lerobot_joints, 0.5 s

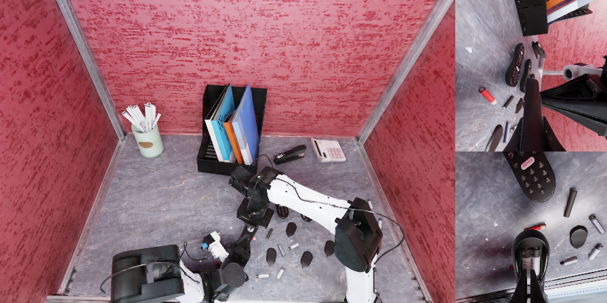R joints 47 114 96 -72 -8 75, 244 -11 109, -9 8 -99, -47 -88 -3, 3. L joints -76 97 18 58 -46 -99, 201 9 96, 86 -45 -23, 15 -21 97, 20. Camera -111 81 910, 65 -1 -76, -1 -100 1
{"right_j1.pos": 47.1, "right_j2.pos": 114.2, "right_j3.pos": 96.4, "right_j4.pos": -71.8, "right_j5.pos": -7.9, "right_j6.pos": 75.3, "right_grip.pos": 3, "left_j1.pos": -76.0, "left_j2.pos": 96.9, "left_j3.pos": 18.2, "left_j4.pos": 58.4, "left_j5.pos": -46.3, "left_j6.pos": -98.9, "left_grip.pos": 21}

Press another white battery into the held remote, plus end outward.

{"right_j1.pos": 46.6, "right_j2.pos": 105.1, "right_j3.pos": 79.5, "right_j4.pos": -54.9, "right_j5.pos": -10.4, "right_j6.pos": 75.5, "right_grip.pos": 3, "left_j1.pos": -76.1, "left_j2.pos": 94.4, "left_j3.pos": 18.8, "left_j4.pos": 63.3, "left_j5.pos": -47.0, "left_j6.pos": -99.2, "left_grip.pos": 0}
